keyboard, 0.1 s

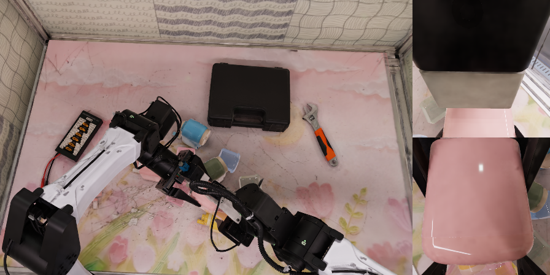R 51 760 112, -48 81 33, 55 -2 83, 67. L -7 732 147, 75 46 -47, -53 1 -85, 54. Camera 911, 0 94 35, 100 0 0

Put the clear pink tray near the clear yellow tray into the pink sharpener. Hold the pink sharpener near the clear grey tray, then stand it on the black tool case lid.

R> d2 s1 i1 j1 L> x41
